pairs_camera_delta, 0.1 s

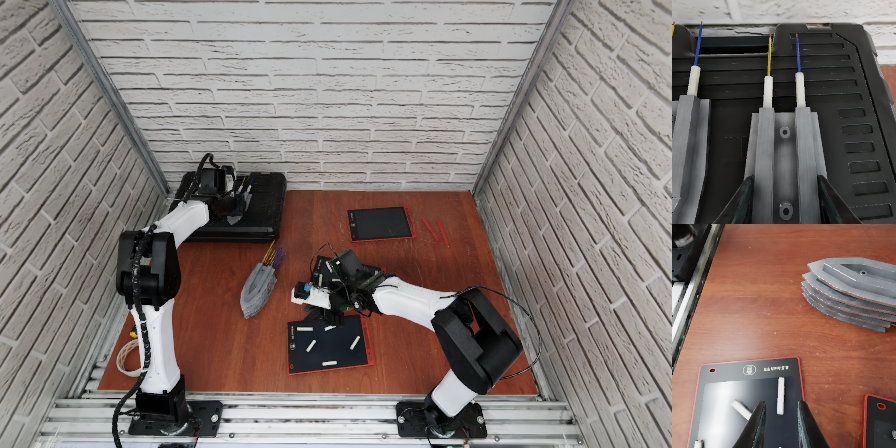R -68 230 854, -75 44 49, -3 -77 64, 21. L -320 -64 1076, 8 -8 99, 100 3 -8, 42. Camera 910, 1 -63 -78

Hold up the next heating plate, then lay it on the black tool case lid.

R: position x=-6 y=+14 z=+16 rotation rx=+0.6 ry=+0.9 rz=+1.2 grip=+1 | L: position x=-15 y=-12 z=+11 rotation rx=+4.6 ry=-4.4 rz=-0.9 grip=-42
